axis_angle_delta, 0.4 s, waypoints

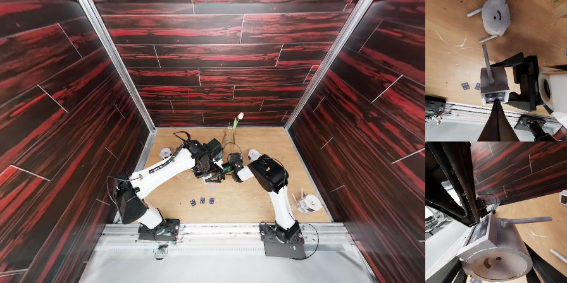R 239 78 115, -44 90 0, 82 41 -40, 72. L 231 79 178, 15 -7 -99, 41 -91 12, 0. Camera -58 26 795, 63 4 -78, 5 -100 -1

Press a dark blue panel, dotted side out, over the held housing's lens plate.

right position: 0.0 0.0 0.0; gripper: 3.1
left position: 0.3 0.1 -0.4; rotation: -0.38 -0.30 -0.87 0.6
